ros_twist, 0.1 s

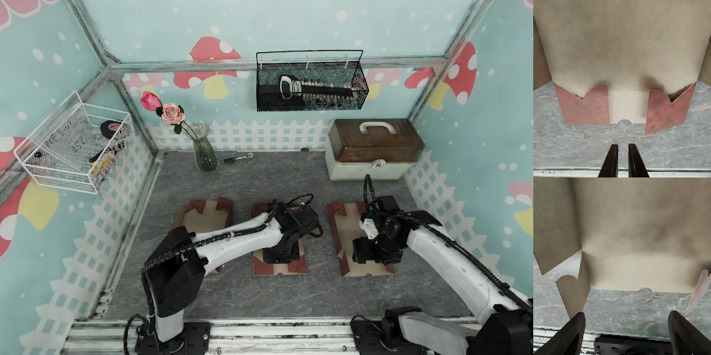R 191 -268 89, 3 7 -100, 3 -100 -7, 72. L 194 0 82, 2 0 -100, 2 -100 0, 8. Camera -52 41 797, 62 0 -78, -1 -100 0

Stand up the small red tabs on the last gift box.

right_twist: {linear: {x: -0.007, y: -0.019, z: 0.003}, angular: {x: -0.07, y: -0.27, z: 0.05}}
right_gripper: {position: 0.062}
left_twist: {linear: {x: 0.000, y: 0.000, z: 0.000}, angular: {x: 0.00, y: 0.00, z: 0.00}}
left_gripper: {position: 0.008}
